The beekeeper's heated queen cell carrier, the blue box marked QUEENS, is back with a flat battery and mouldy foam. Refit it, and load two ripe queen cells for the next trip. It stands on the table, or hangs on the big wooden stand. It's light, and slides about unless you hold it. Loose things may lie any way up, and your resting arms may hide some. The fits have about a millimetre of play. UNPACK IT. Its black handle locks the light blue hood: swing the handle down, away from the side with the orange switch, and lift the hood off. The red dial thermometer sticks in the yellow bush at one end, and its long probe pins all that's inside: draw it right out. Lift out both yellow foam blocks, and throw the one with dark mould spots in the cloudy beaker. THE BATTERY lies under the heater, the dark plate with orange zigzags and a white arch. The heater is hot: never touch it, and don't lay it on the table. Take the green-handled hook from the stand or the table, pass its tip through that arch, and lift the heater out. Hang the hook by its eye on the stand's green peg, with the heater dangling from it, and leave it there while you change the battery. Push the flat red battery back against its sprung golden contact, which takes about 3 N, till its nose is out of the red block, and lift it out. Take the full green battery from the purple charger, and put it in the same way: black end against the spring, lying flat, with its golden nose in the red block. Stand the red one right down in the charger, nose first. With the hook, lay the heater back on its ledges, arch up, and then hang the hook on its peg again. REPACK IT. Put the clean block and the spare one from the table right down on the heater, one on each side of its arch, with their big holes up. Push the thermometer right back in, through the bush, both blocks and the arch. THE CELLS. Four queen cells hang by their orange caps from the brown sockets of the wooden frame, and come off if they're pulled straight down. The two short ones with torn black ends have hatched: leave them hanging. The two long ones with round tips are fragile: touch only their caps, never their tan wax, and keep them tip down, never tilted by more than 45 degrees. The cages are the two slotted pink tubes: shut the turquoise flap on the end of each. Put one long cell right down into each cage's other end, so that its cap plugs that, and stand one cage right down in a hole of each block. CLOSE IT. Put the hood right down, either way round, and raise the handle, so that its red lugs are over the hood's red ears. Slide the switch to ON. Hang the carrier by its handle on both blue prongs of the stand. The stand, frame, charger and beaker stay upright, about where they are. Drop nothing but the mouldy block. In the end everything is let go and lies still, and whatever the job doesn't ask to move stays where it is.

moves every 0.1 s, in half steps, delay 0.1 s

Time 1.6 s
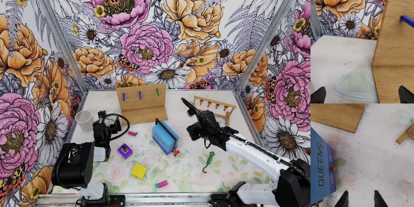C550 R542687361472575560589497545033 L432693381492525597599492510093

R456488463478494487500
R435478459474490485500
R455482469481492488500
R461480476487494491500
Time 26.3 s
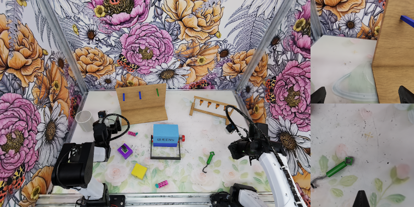C550 R592694334485589543593498537000 L432693381492525597599492510093

R538504481510506503500
R539504484510510503500
R547508481509516504500
R535508484507512504500
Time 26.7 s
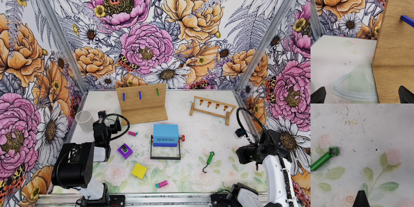C550 R602698330489589544596499527000 L432693381492525597599492510093

R523508494509506504500
R514508498510502503500
R511508501513500502500
R510502503513500502500
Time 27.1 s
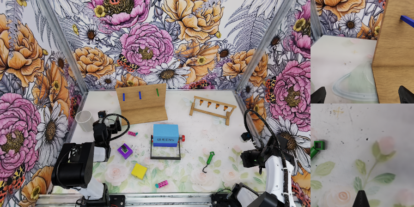C550 R607702327491590543598501520000 L432693381492525597599492510093

R506498505513500500500
R505496507512500499500
R504496506512500499500
R506496505511500501500
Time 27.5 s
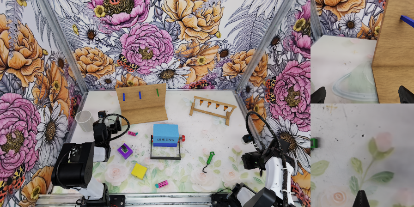C550 R609705326492590543598500518000 L432693381492525597599492510093

R504498504511500501500
R499494506511498501500
R496488507511498501500
R496484509511498501500
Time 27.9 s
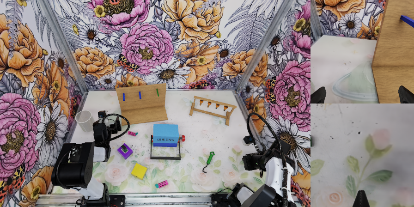C550 R611707326492590543599500517000 L432693381492525597599492510093

R494484508511498501500
R494484508511498501500
R494484508511498501500
R495484506511498501500
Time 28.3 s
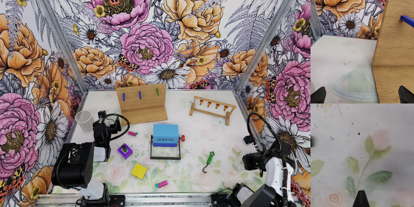C550 R611706326492589544599500517000 L432693381492525597599492510093

R496488504506498501500
R496494503
hold
hold
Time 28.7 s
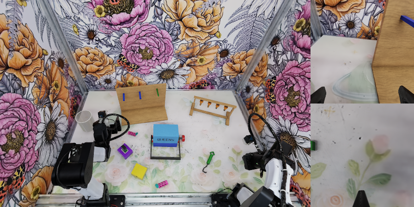C550 R610705327492588548598500518000 L432693381492525597599492510093

hold
R474486503494502504540
R448472506490504506540
R419448520494494504540
R411430532498490499540
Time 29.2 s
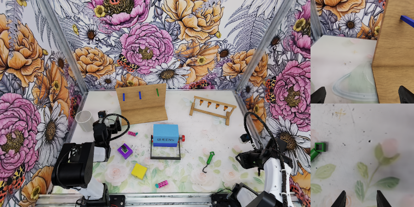C550 R604703328487588546597502523042 L432693381492525597599492510093

R418434531499488497540
R431446526499488497527
R442456523499490497511
R467472517497496496505
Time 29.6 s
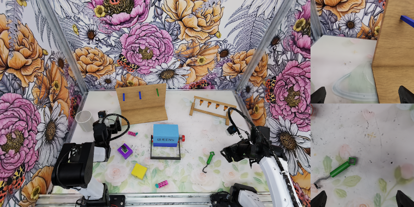C550 R588692334480587545592501539089 L432693381492525597599492510093

R463472520500492496500
R455474524498488495500
R434468530500480496500
R453470528502488496500
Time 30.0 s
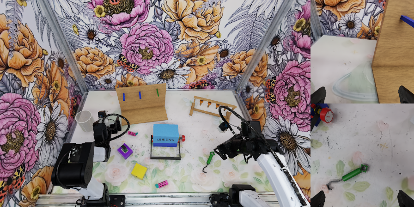C550 R578688336475587542587501550092 L432693381492525597599492510093

R455478529504484497500
R447480532506478496500
R447480532506476496500
R439480539508470497500
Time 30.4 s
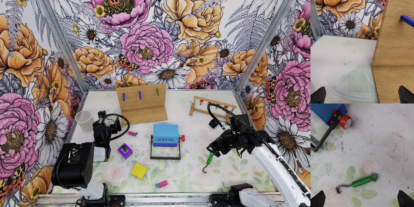C550 R569687338470589535579503562092 L432693381492525597599492510093

R433480541510464498500
R442482536509470500500
R435482537511464501500
R429482536510460503500
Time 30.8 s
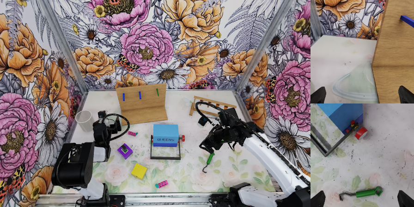C550 R559686342465589529567502574092 L432693381492525597599492510093

R439482533510466503500
R432484533510464503500
R426484533510460503500
R434484530508464502500
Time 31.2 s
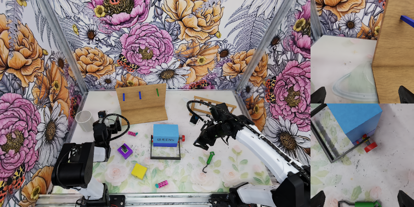C550 R550685345459588523553502585092 L432693381492525597599492510093

R430490528506464501500
R426492528506466501500
R417492528505464503500
R412498526504464502500
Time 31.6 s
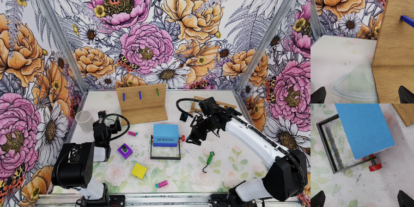C550 R539684349455588516536501593092 L432693381492525597599492510093

R412502524502468501500
R408504524500468500500
R437504516500478500500
R439504519501482498500
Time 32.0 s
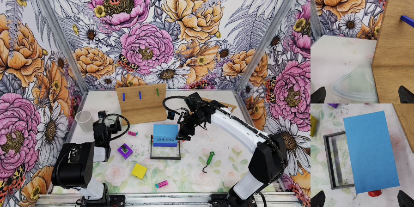C550 R525684354452587508519501598092 L432693381492525597599492510093

R441502520503484499500
R431500526504484502500
R438506521502486501500
R454508515500490500500
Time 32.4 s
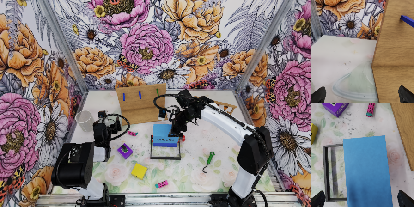C550 R515684357451587506511500599092 L432693381492525597599492510093

R463512511501492498500
R470516507501494498500
R473518505499494497500
R475518506
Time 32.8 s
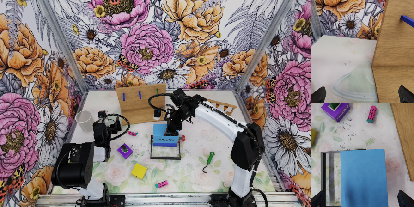C550 R511686359451587504507500600092 L432693381492525597599492510093

R476516508500496500500
R477516506
R476516508502496501500
R475512510
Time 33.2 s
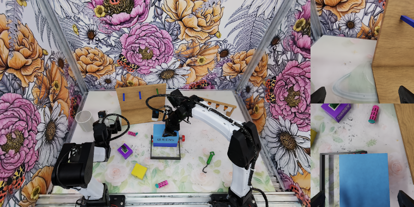C550 R509688359452587502506501600092 L432693381492525597599492510093

R478508509
R482504509
R485502508
R485502508
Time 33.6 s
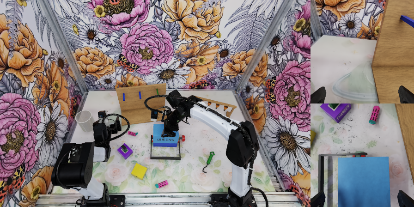C550 R508689359452587501505501600092 L432693381492525597599492510093

R486502506
R488504505
R494504504
R498502504
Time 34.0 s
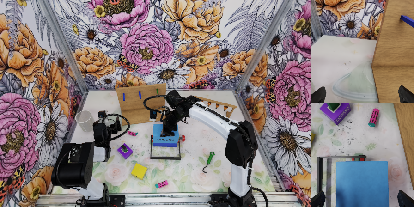C550 R506689360451587502504500600092 L432693381492525597599492510093

hold
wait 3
R493514505502500501500
R485528508505500503500
R484544505
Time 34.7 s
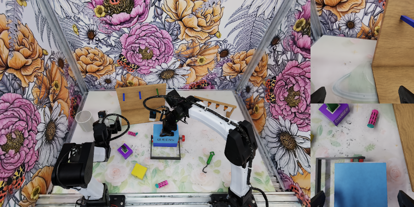C550 R505689361450587503504499600092 L432693381492525597599492510093

R487556498500500500500
R496554496497500496500
R498546495496502496500
R503530495
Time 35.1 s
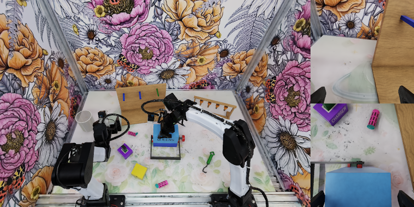C550 R503696361449586503502498600092 L432693381492525597599492510093

R504522496
R505518494
R507518495496502496500
R508518493496502496492
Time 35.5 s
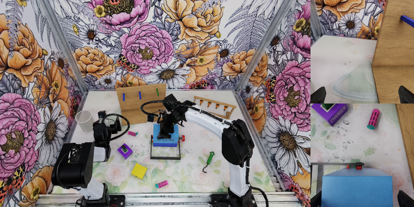C550 R502697361449586503502497600092 L432693381492525597599492510093

R508518493496502496492
R508516493496502496484
R504510496497502496484
R503504499499502497484
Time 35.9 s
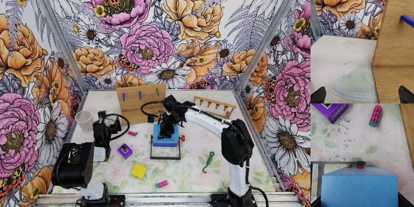C550 R503698360450587502502499600078 L432693381492525597599492510093

R504504502501502498484
R504504502501502498492
R504504502501502498492
R510492494496502496492
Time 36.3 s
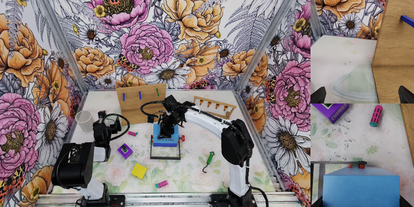C550 R503698360450587502502499600076 L432693381492525597599492510093

R516482486493502492490
R509454491496500496490
R502426501502500501490
R527422495503502504490
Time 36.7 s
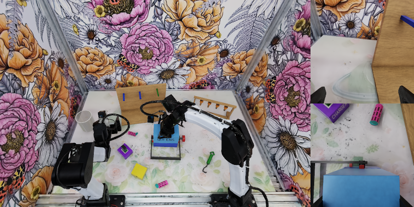C550 R503696360452588501503500600076 L432693381492525597599492510093

R554430486504504504490
R553444484
R564442478504504504490
R568444475505502507490
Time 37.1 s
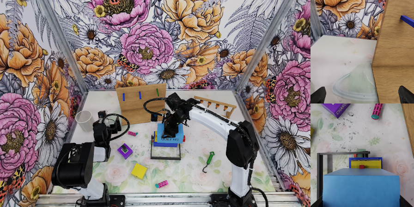C550 R509692358453588501506502600076 L432693381492525597599492510093

R582454465504502504490
R562454475505500507490
R559452476507500508490
R562456473507500508490
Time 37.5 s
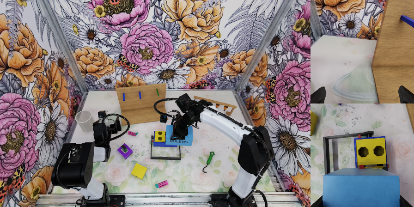C550 R520691354455589502510503599076 L432693381492525597599492510093

R578460465505502507490
R554458476506500510490
R554460473506500510490
R558464468506502510490
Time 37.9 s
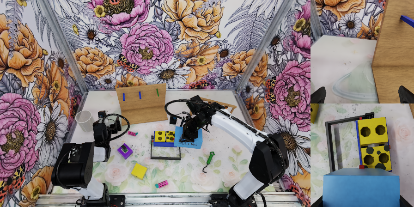C550 R531689350456589505515502599076 L432693381492525597599492510093

R571470459505504509490
R553464470506502510490
R549466468506500510490
R553472464505500509490
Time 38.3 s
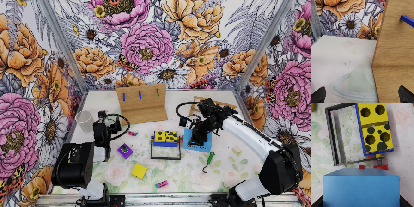C550 R542688346456590508521501598076 L432693381492525597599492510093

R570478454503504508490
R551474465503502508490
R549474464505500509490
R553478461505500509490
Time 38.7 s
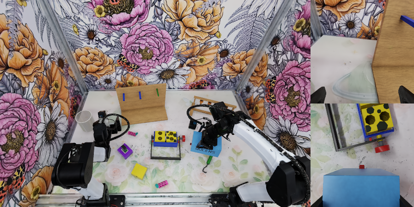C550 R553688342457590511526501596076 L432693381492525597599492510093

R567482455505502509490
R574480454507502508490
R571482455509500509490
R566488457509498509490
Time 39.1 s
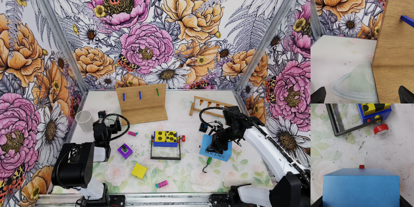C550 R565688338458590514533501594076 L432693381492525597599492510093

R563496458509496509490
R563502458510494507490
R562506459510492507490
R560508460511492505490
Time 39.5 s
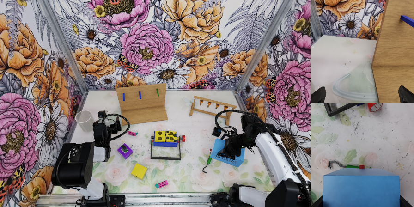C550 R579691333459589518540499592076 L432693381492525597599492510093

R558510464511492505490
R558514464511492505490
R533504474509490504490
R531508477508492506490
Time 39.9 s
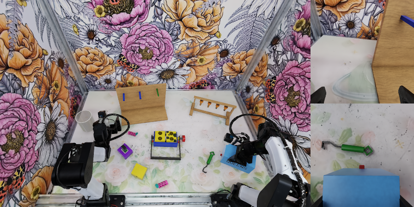C550 R592696328461589522544497590076 L432693381492525597599492510093

R531508482508496506490
R541512480505504507490
R532508485506502505490
R522502491507498504490
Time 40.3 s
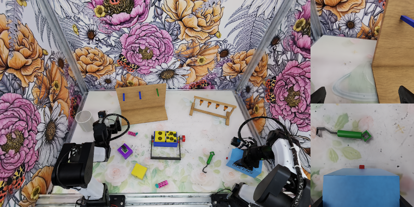C550 R600699325461589523547498588076 L432693381492525597599492510093

R513504491506498505490
R505506489504498506490
R499508488503498508490
R495504491504498506490
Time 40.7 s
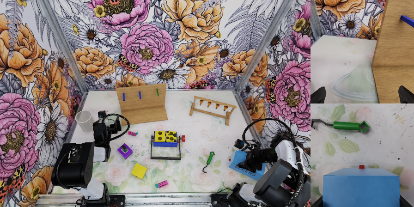C550 R603702324461589524549498587076 L432693381492525597599492510093

R497504492504498506490
R497502492504500506490
R497504492501500507490
R495498493502500505490
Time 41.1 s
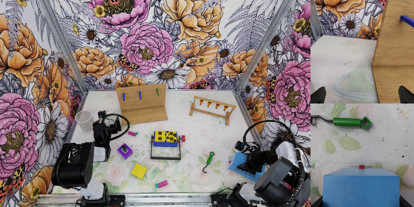C550 R604705323460588523550500587076 L432693381492525597599492510093

R494494495504498506490
R493490496504498504490
R493488496504498504490
R490488497504498506490
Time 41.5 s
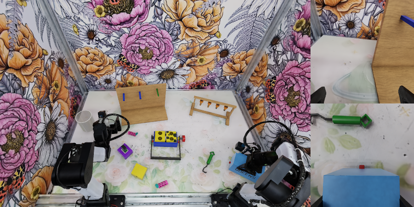C550 R605706322459588523550500586076 L432693381492525597599492510093

R490488497504498506490
R490488497502498505490
R490488497
R491488500
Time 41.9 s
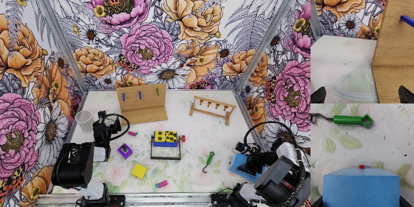C550 R604706322458588523550501587076 L432693381492525597599492510093

R496490503
R500492504
R504494504
R504496504
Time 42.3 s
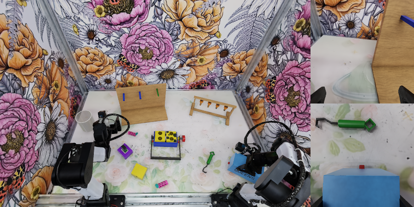C550 R603705322456587523549502587076 L432693381492525597599492510093

R504496502
R502498501
hold
hold
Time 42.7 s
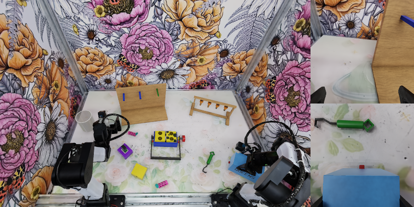C550 R603704322457587524549501587076 L432693381492525597599492510093

hold
R500516504503498499490 L525510490494506504492
R501528507503496499490 L553522479487514505492
R499532506 L577524471484520505484
R496534500499496502490 L586522466485522508484
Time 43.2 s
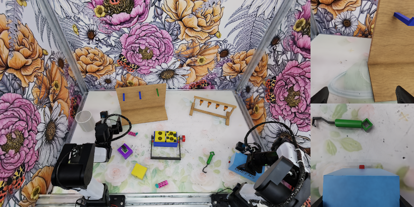C550 R604705323458587525549499587076 L437694380497527596600493506083

R493530496 L581520466485522508484
R494524499498498504517 L579520466484522510484
R494520499498498504517 L578520465486522511484
R494516499498498504513 L577522466486520511484
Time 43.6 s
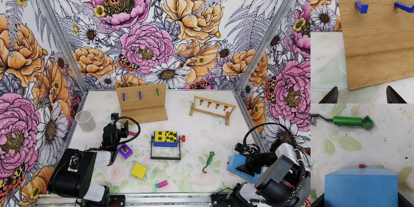C550 R604707323457587525549499587085 L452695376510531594599495491059

R492500494496500504500 L577524466486520511484
R490482488493504505500 L577522466486520511484
R489466486489506508500 L576514468488520510484
R492458498494510504500 L578508474490522511484
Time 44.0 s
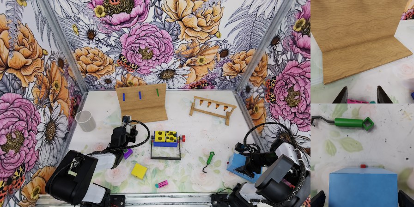C550 R603706322456587524549500587091 L467698370522538590597497478035

R491460509495512502500 L578502478491522509484
R488466516494514499500 L580498482492522507485
R468474529494506499500 L583494481495522506488
R451482536495500497500 L582494483496522507491
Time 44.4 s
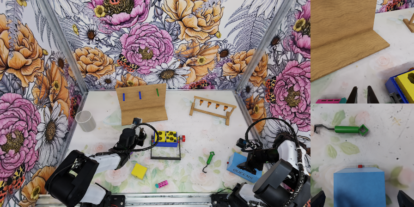C550 R603699325459587526552499585091 L481698366533542585593499464011

R439488541496496496500 L582494483497520505494
R461494534 L556500490497514505500
R462496541499498493492 L545512491495510506500
R457496550500494491492 L539524493494510508500
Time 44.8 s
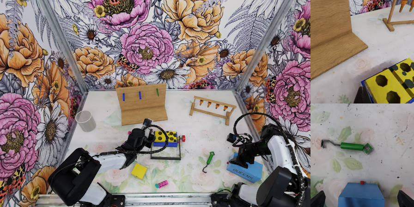C550 R593696329458588521546501589090 L494696363543542580588499453000

R446496556504486488484 L543530490492510507500
R444502559502484487484 L533522492495508506500
R444512559498484486484 L517508497
R443514561498482486484 L507498504
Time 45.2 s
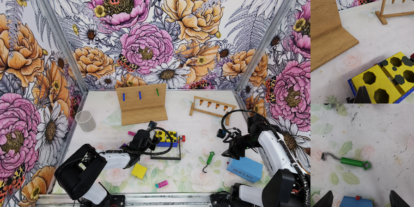C550 R582694335458589517534499594069 L499700361546547576586500448000

R443516566501482485487 L504498504
R444516568505484485493 L504498504
R442516572507484486500 L503500504
R463516557506492487500 L503500504
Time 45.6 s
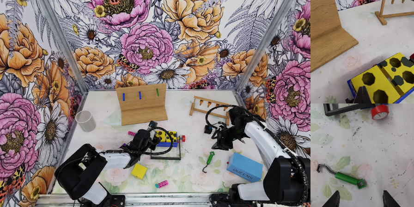C550 R571695343460591509520499598054 L500700361546546576586500448000

R461524557507494490500
R456534557504494491500 L500504500
R443542561504490491500
R440548564504490491500
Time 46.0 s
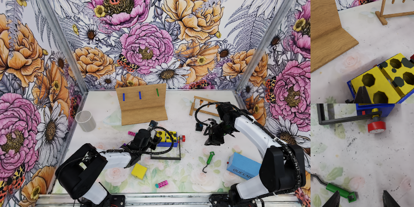C550 R563698348462592505512499599054 L500700361545547576586501449000

R446548560506494492500
R454544553506498492500
R464538547505500494500
R476528539507500495500
